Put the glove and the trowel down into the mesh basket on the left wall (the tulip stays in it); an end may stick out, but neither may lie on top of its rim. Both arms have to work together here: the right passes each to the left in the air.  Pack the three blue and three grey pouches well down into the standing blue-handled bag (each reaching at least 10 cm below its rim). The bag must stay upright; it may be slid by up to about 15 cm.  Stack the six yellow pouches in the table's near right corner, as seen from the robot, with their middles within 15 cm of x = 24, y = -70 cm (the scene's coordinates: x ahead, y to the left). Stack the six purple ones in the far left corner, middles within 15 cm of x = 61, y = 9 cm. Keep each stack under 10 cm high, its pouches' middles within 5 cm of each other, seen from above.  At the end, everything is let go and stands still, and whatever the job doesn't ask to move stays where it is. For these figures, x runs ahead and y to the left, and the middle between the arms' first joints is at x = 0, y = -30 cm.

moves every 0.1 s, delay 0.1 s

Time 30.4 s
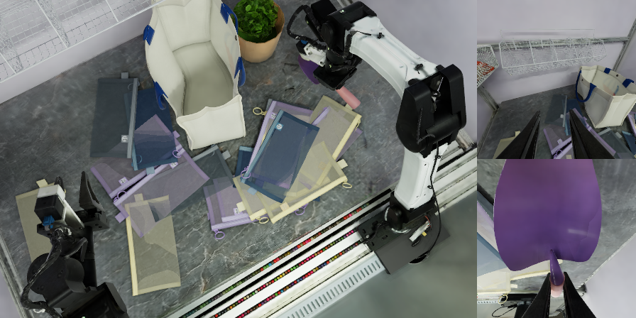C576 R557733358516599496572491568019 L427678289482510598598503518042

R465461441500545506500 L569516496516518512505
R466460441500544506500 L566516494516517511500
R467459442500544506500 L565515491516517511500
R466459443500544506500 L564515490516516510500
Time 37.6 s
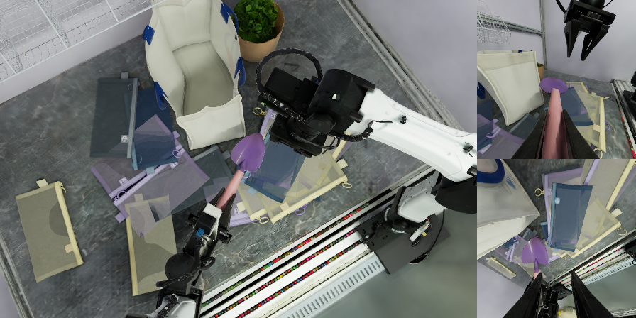C576 R524701313483599504592517464040 L492714287546499589589500454023

R507510519517451495488 L461483467498508496500
R505508520517448496488 L462481469497507495500
R507508523518448496488 L458480471495503496500
R508508524518447496488 L455484475493499496500
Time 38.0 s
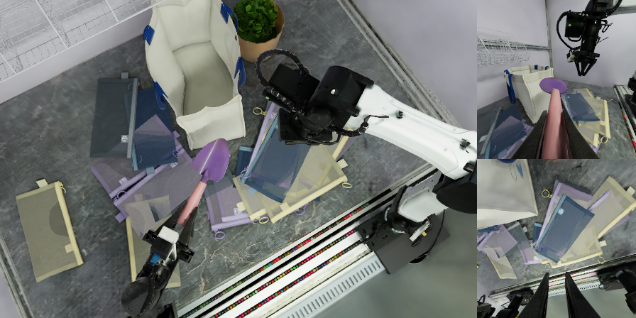C576 R528706317488599506599512509022 L473701278543489589590506457023

R506507519516450495489 L448482484491493495500
R502505514514452495491 L443476493492488494500
R499500509511466497493 L439474501491485492500
R499498506508479499495 L436474506492482491500
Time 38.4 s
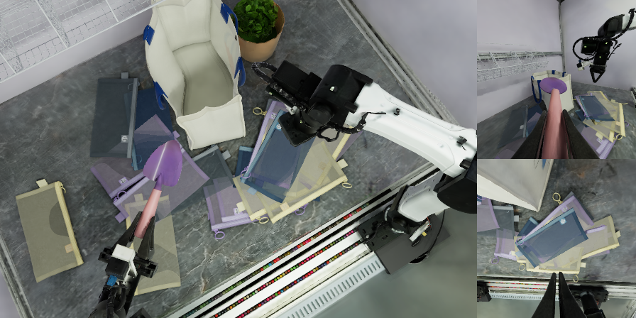C576 R530711322490599510584503554004 L453689273530487594595510471023

R499497505506489501500 L435475511492481489500
R499497504505495502500 L433477514492480488500
R499497504504497502500 L430478516492479487500
R499496504504499502500 L428478516492478488500
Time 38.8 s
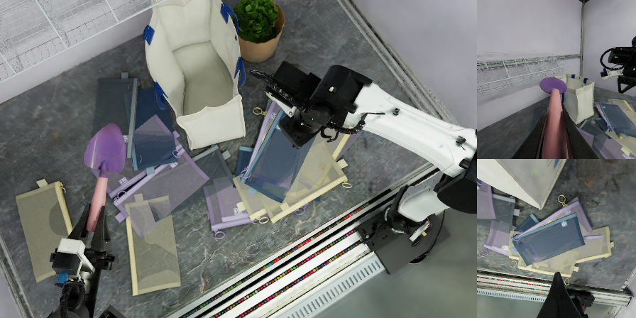C576 R530711322490599511577500564000 L434676276512488599599508489023

R499495503504500502500 L429478517492478489500
R499496502503500502500 L429480517492478490500
R499497500 L429480516491478491500
L429481515490478491500
